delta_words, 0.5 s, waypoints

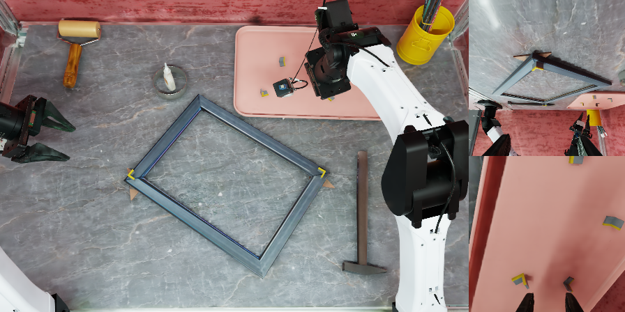R 197 759 516, -4 93 37, -35 -36 87, 22. L -308 685 325, 66 75 -1, 0 1 100, 54. Camera 836, 1 92 40, 100 -1 0

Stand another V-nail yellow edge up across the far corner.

R right 37 down 24 near 2 tipnear 3 ccw 7 tipright 9 open 1 L right 0 tipaway 0 open 1
